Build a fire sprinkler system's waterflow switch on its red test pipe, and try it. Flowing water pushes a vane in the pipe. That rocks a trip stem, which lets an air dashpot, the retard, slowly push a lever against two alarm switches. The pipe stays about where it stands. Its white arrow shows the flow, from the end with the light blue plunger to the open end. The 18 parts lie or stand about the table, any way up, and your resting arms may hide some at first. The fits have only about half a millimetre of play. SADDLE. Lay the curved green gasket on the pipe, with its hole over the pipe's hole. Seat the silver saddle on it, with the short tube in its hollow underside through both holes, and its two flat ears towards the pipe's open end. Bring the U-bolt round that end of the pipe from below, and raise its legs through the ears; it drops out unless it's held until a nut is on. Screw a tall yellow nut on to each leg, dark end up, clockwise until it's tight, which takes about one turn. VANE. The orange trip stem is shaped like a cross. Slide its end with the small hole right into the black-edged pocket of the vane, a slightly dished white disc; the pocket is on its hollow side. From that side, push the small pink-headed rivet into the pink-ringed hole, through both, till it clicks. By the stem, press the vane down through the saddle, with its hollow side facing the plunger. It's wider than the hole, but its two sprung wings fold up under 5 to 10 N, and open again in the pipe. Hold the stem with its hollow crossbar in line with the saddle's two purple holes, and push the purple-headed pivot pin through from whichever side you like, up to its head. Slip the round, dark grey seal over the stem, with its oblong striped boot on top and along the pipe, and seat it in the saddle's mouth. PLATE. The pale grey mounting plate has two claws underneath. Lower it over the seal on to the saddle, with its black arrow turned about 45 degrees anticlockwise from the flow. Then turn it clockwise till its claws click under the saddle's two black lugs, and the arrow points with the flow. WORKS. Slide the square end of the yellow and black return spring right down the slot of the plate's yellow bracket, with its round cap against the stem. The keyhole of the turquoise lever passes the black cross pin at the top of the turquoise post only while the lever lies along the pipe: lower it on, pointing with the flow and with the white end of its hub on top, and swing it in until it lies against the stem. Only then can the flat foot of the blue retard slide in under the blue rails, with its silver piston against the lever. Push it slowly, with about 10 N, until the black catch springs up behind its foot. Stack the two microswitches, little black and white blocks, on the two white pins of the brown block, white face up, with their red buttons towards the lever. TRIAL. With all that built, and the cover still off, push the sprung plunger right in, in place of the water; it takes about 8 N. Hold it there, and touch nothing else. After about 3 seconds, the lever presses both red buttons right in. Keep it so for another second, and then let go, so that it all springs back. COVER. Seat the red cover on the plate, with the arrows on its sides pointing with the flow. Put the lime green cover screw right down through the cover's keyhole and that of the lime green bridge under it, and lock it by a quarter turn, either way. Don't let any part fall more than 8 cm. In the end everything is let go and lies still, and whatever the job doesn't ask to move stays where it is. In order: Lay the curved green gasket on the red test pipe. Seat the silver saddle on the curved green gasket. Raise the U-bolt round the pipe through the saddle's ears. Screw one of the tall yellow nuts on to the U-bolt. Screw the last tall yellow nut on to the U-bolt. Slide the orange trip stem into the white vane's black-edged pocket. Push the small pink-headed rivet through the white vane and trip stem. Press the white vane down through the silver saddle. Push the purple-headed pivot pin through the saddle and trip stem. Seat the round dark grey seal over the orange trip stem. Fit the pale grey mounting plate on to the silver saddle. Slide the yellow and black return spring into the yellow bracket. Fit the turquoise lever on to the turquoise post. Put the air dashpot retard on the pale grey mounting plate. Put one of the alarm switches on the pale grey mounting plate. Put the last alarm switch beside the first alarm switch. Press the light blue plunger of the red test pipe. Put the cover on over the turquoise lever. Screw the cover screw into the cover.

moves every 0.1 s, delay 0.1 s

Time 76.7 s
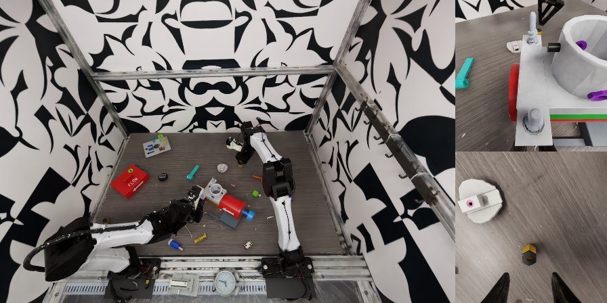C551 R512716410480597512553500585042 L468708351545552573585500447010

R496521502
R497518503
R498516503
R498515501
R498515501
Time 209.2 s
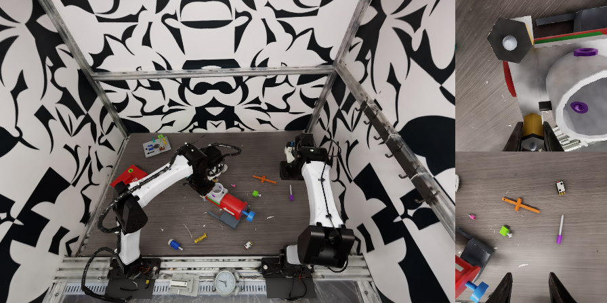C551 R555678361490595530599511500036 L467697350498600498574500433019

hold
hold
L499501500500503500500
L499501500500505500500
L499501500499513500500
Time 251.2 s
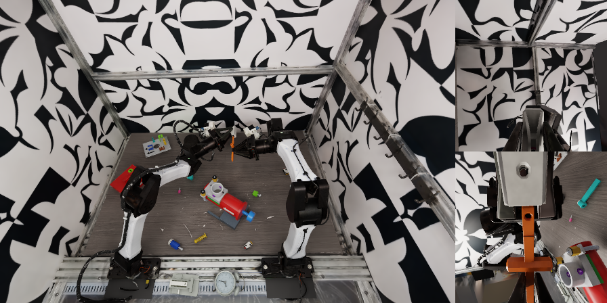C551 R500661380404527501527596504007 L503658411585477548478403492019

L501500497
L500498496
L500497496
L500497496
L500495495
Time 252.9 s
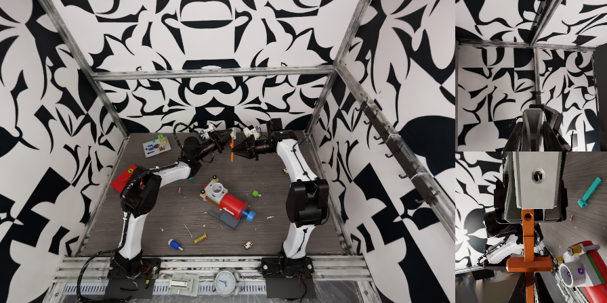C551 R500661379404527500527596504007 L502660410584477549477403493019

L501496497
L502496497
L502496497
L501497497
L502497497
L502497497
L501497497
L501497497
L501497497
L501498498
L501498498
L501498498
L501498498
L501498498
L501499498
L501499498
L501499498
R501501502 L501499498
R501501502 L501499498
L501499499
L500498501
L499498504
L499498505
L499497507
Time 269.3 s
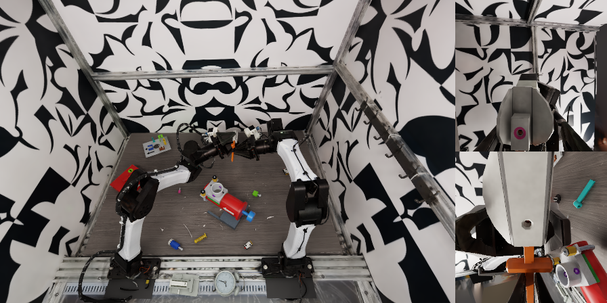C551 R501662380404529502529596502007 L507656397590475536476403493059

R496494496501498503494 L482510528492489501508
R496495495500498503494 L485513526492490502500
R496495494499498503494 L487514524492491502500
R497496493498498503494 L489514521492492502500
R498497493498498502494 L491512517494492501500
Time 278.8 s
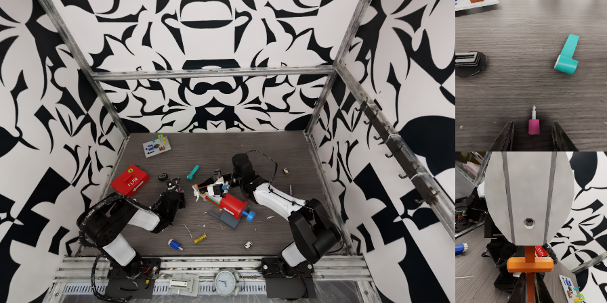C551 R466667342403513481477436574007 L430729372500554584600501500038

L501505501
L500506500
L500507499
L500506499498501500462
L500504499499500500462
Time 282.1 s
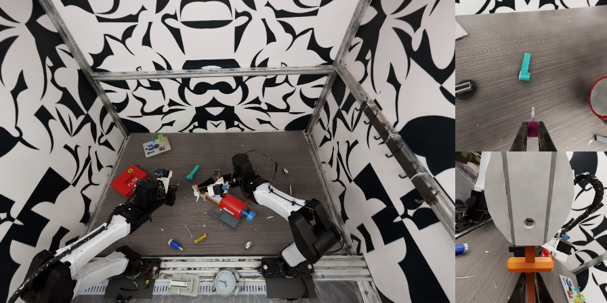C551 R466667342403513481477437574007 L437699362535559573592490463010

L528449450492537495491
L529446450494537493491
L530443450496537491491
L532440449498538488491
L533438448500539485491
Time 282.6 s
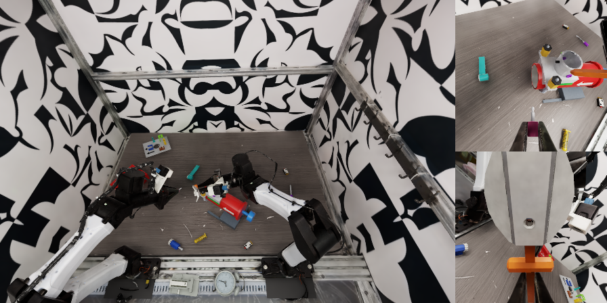C551 R466667342403513481477437574007 L446678346565560547570479431010

L534442452501538483491
L535447457502537482491
L530462469503531484491
L524472478504524486491
L517480486505517490491
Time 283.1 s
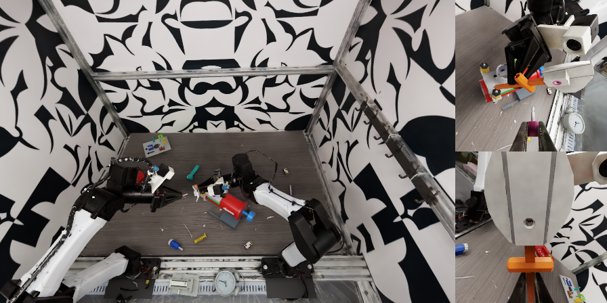C551 R466667342403513481477437574007 L457661331586547517535467412010

L512482491505511492491
L509484496506508494491
L507485498506506495491
L507486499506505496491
L506486500506504496491
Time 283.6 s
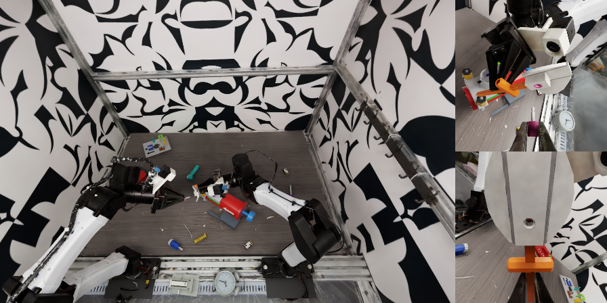C551 R466667342403513481477437574007 L460659328590543509526465410010

L505487500506503496491
L503490501505502497491
L502494501503501498491
L501497501
hold
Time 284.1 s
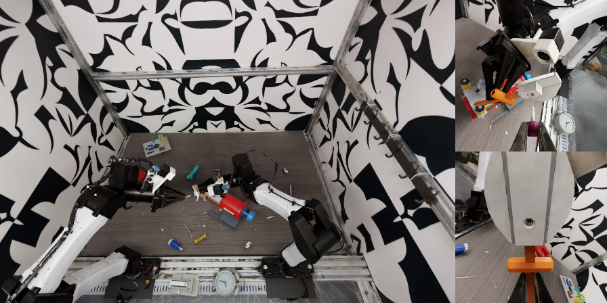C551 R466667342403513481477437574007 L461656328591540508522469408010

hold
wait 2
L501501500
L502501501500500501491
L503501502
L502501504
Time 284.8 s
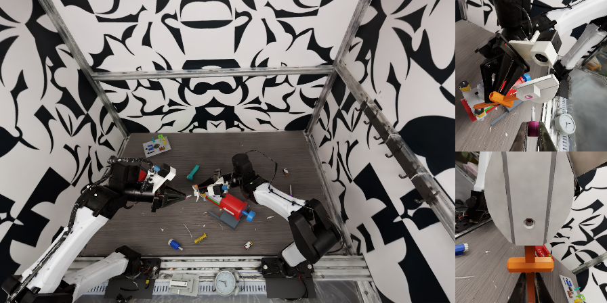C551 R466667342403513481477437574007 L462656328592539507520469407010

L502500505500500501491
L502499506
L502499505
L502500504
L501500503
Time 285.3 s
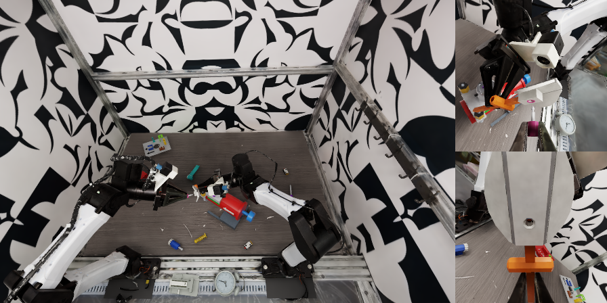C551 R466667342403513481477437574007 L463656329592540506520469407010

L501500503
L500500503
L500500503
L500500503
L500500503
L500500502
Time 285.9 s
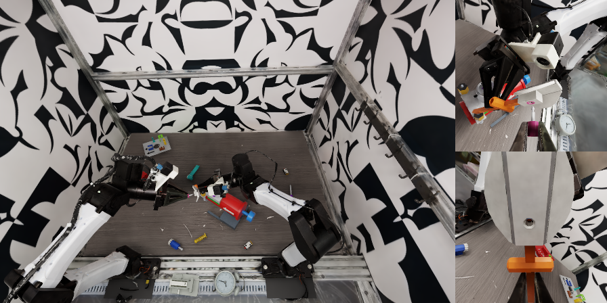C551 R466667342403513481477437574007 L463655329592539506519469407010

L500501502
L499501502
hold
hold
hold
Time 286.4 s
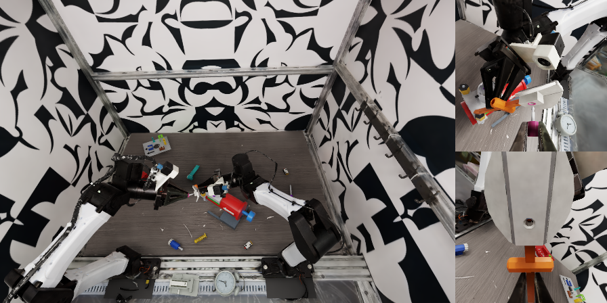C551 R466667342403513481477437574007 L463655329592540506520469407010

L499500501500500501491
L499500502
L499500501500501502491
L499502500499502503491
L498502499499502504491
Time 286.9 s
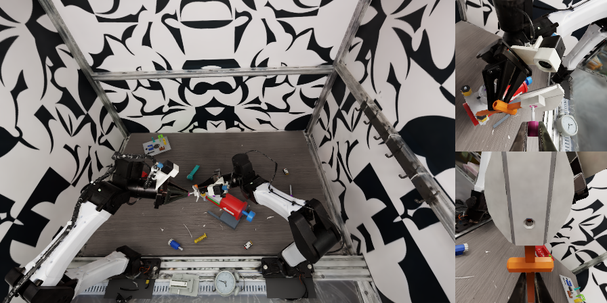C551 R466667342403513481477437574007 L464655330591540506520470406010

L498503498498502504491
L498504497498502504491
L498504497498502504491
L498504497498501503491
L498504497
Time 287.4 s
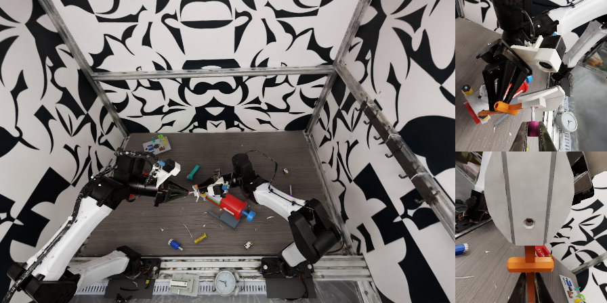C551 R466667342403513481477437574007 L464654331590543505519471406010

L499504496
L500503496
L501502497
L502502498
L503501498
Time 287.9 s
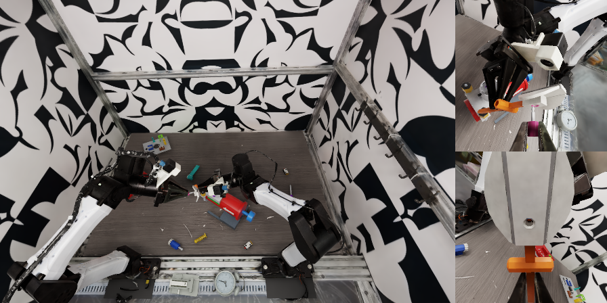C551 R466667342403513481477437574007 L463655331589545504520470407010

L503501499
L503501500
L503500500
L504500501
L504500501
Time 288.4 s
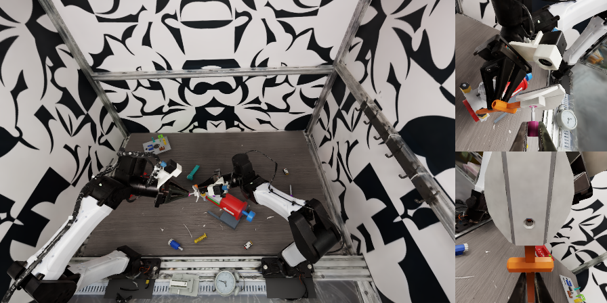C551 R466667342403513481477437574007 L464655330589545504519471406010

L504500502
L504500502
L504500502
L503500502
L503500502
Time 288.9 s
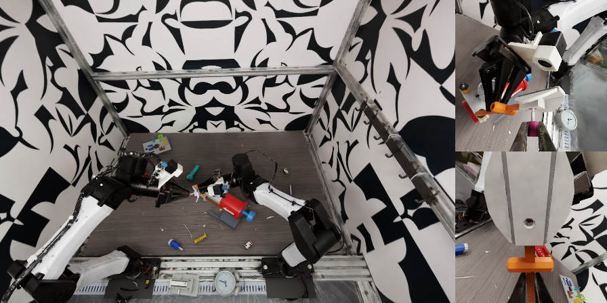C551 R466667342403513481477437574007 L465655330589546504519471406010

L502500502
L502500502
L502500501
L502500501
hold
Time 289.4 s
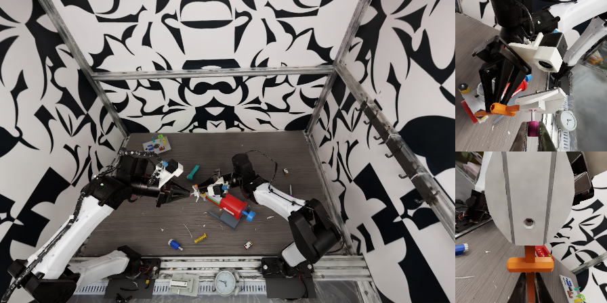C551 R466667342403513481477437574007 L465655330589545504519470407010

hold
hold
hold
L501500501501501499491
L502500501
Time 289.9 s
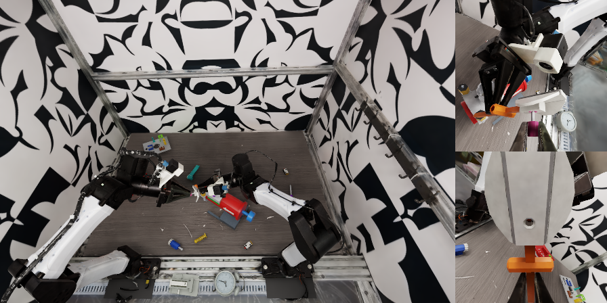C551 R466667342403513481477437574007 L465655330589545504519470407010

L503500501
L503500501
L504500501
L504500501
L504500501
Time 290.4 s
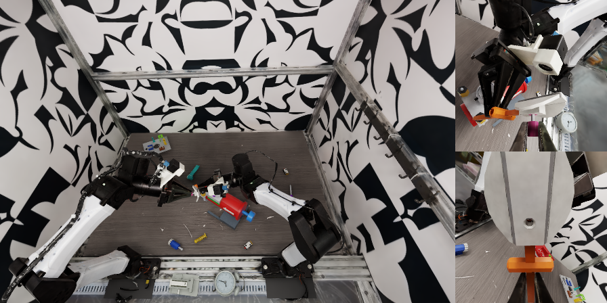C551 R466667342403513481477437574007 L466655331589544503518470406010

L504500501
L504500501
L504500501
L504500501
L504500501
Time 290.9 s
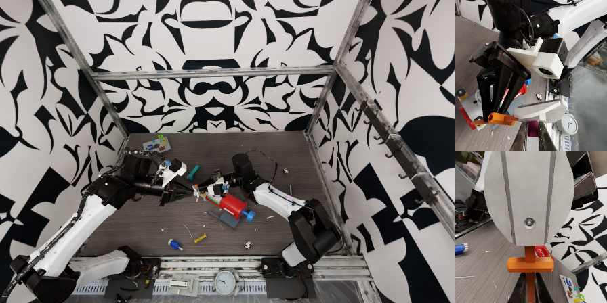C551 R466667342403513481477437574007 L468655331590544503518470406010

L505500501
L506500501
L505500501
L505500501
L504500501
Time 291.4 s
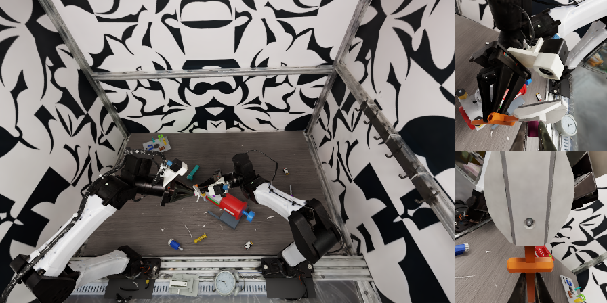C551 R467667342403513481477437574007 L468655331589545504519469407010

L504500501
L504500501
L504500501
L504500501
L504500501
L504500501
L504500501
L504500501
L504500501
L504500501
R500496500496501498494 L502500502
R502492501492501497494 L500500502
R504486500482502493494 L499500502
R506479499474504490494 L498499501
R507475499466506486494 L499499499501501500514
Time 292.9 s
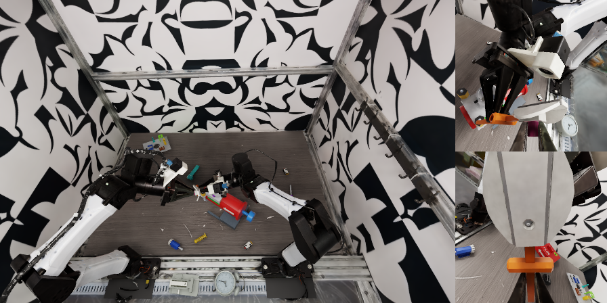C551 R467668342403516480474446580007 L468655332589545505520470407010

R508471497461507485494 L499501496499502501509
R508472496458509483494 L494504492497503502507
R509484492455509481494 L487502492497502502500
R510497491452509478494 L477498490498502502500
R510501491451510477494 L469494488498502501500
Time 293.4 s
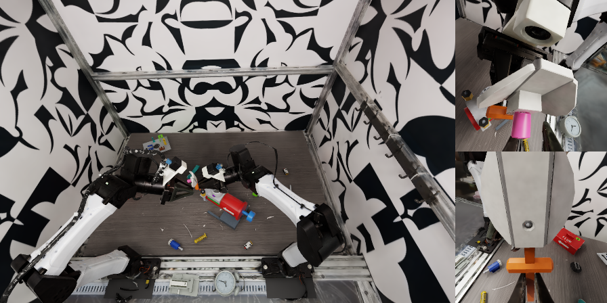C551 R468661341406525478475490596007 L467655333589545506521471406019

R509503492451511477494 L476488484502505506500
R507507492451511476494 L487484479505509510500
R506511492451512476494 L496487474511513519500
R506511492452513475494 L497498475514513527500
R505511492453514475494 L494511476518513534507
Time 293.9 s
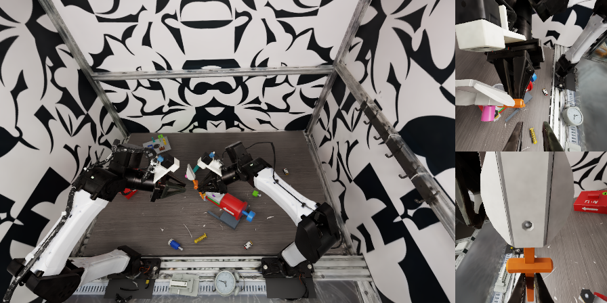C551 R469662338411536472491547588007 L463648331586551506516483403019

R504509492454514475494 L490518478521512537507
R503511492455515474494 L487523480523512538508
R502512492456515473494 L484524484525512538505
R500513491457516473494 L483524488527513537506
R499513491458516472494 L482523491529513535500
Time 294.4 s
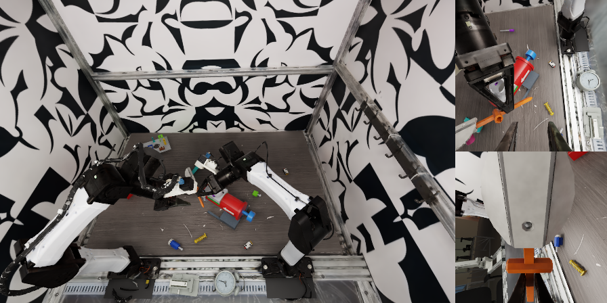C551 R468666334419546464524582551007 L467651321564577509495516401030

R496515491460517473494 L482522494531514534506
R494515492463516474494 L482520496533515533500
R495512494471514479494 L484520500534515532500
R495508497478511484494 L484520503535515531500
R499503501487508491494 L485523506535515531500
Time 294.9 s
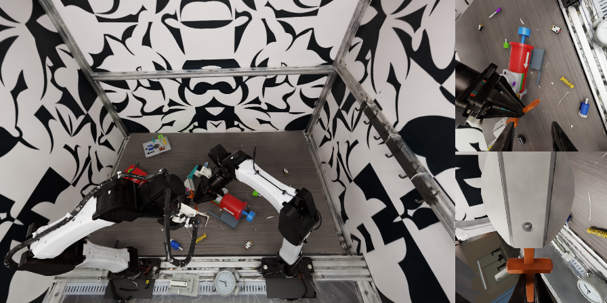C551 R465672329428553455555583509007 L468658315541586529462545419037

R501499502492506495494 L486522509537516529500
R502497503496504498494 L489518513536515526500
R502496503497502499494 L492515516535515523500
R502496503 L492506519528511516500
R502496503 L492501518522508512500
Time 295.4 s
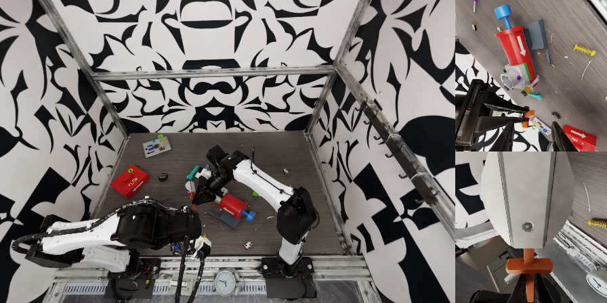C551 R464673329429554455561580500007 L468669314526580554431554452037

R502497503 L490495515515504507500
R501498502 L489493510510502505500
L488493507507501504500
L487495505505500504500
L486496504504500505500
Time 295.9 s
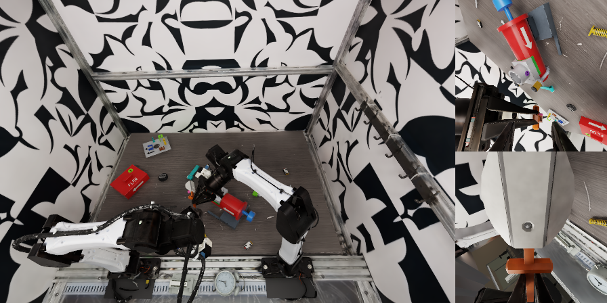C551 R465673329429554454561579499007 L469669318526573563426557464037

L485497504503500505500
L486498503503500505500
L489500502502500504500
L493502502501500504500
L497502501
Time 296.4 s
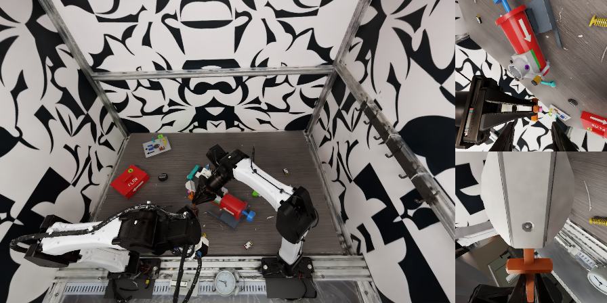C551 R465672329429553454561579498007 L466668319524572565425556466037

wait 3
L502500500
L502501500
L502500500
L502500500
L502500499
L502500499
hold
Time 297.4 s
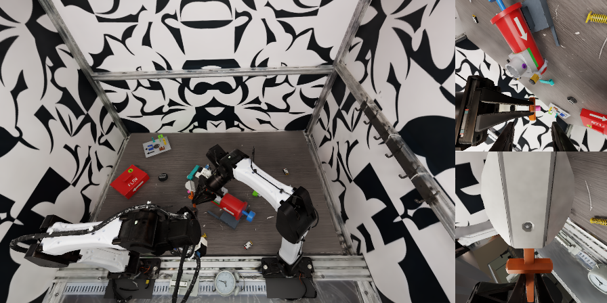C551 R465672329429553454561580498007 L465668319523572565423554466037

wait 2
L501501502
L501502505500499499500
L501503505
L501505507501498500500
L500508507
L500508506
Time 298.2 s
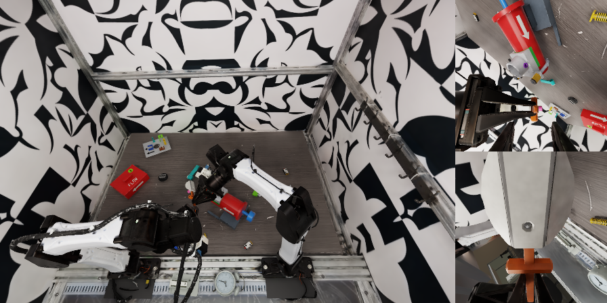C551 R465672329429553454561580498007 L466668320523572566424555466037

L500507504
L500504503
L500504502
L499504502
L499505501
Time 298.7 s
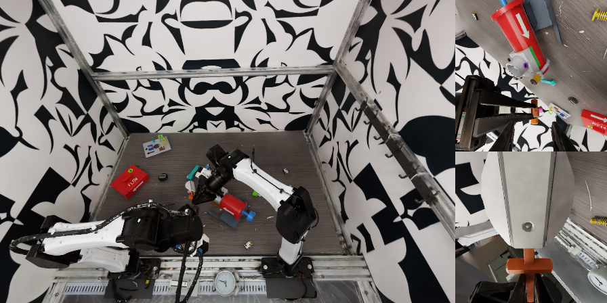C551 R465672329429553454561580498007 L466669321522572566424555466037

L499503501
hold
hold
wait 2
L500503502
L501506505
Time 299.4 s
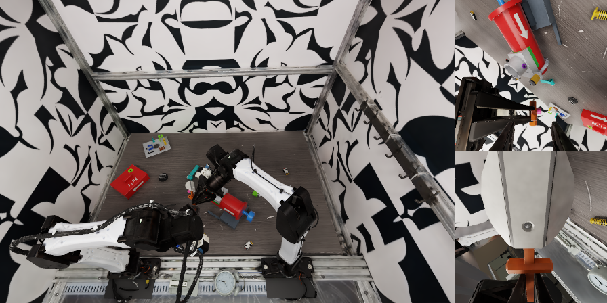C551 R465672329429553454560580498007 L466670321522572566424555465037

L501505504
L502504504
L503503503
L503504504
L503504503
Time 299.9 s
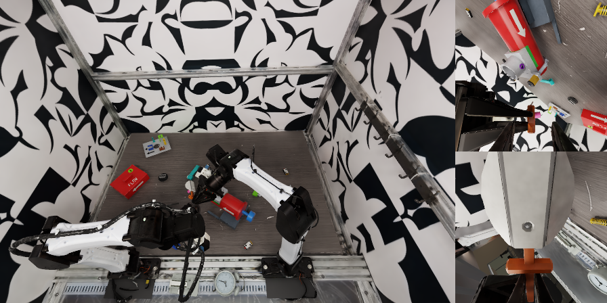C551 R465672329429553454560580498007 L466673324520571567423554465037

L504504503499502498500
L503502501499502498500
L503500500499502497500
L502497498499502497500
L501497498499501497500
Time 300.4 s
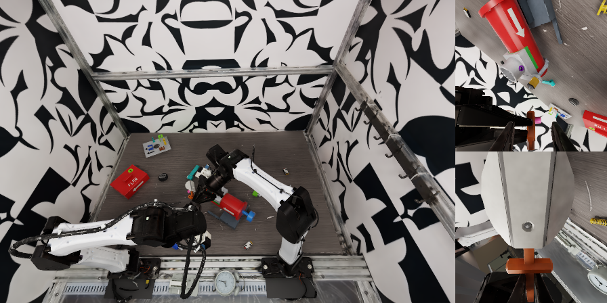C551 R465672329429553454560580498007 L467675326520571567423554466037

L501497498
L501497498
L500498498499501498463
L500498498499501499463
L500499499500500499484
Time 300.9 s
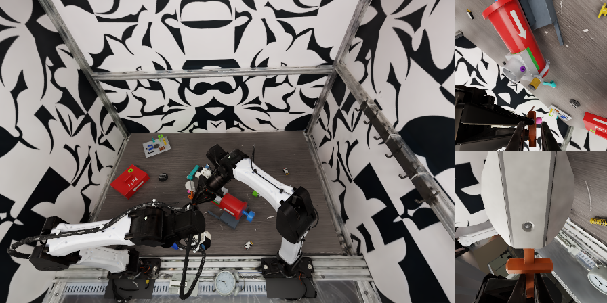C551 R465672329429553454560580498007 L467674325522571567424555466011

L500499499500500500495
L500499499500500500495
L500499499500500500495
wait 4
R501501500500500500516
R501500500500500500516
R500501500500500500513
R500501499
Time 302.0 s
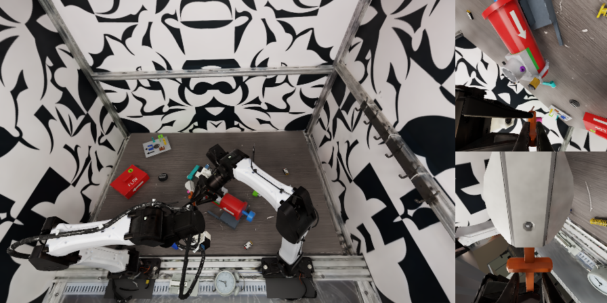C551 R465672329429553454560580499022 L467674325522572566424555466006

hold
hold
R504498501
R508496503
R512493505
R514490506
